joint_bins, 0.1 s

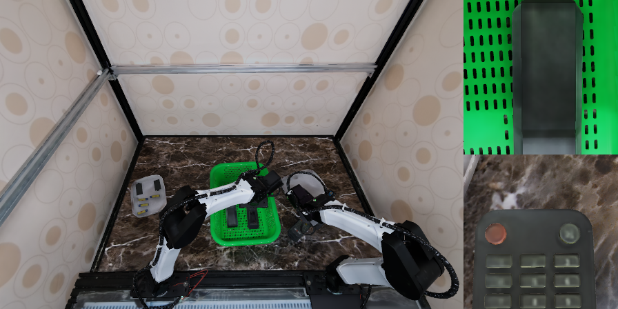R joints 29 76 39 -45 36 78, 235 -285 73, 38 -45 -81, -78 -63 -1, 47. L joints -56 116 91 -51 -16 -54, 287 -32 89, 36 -3 -93, -1 -100 3, 66. Camera -129 65 881, 65 -1 -76, -1 -100 1

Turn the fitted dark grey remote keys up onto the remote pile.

128 128 128 128 128 128 5 128 128 128 128 128 128 177
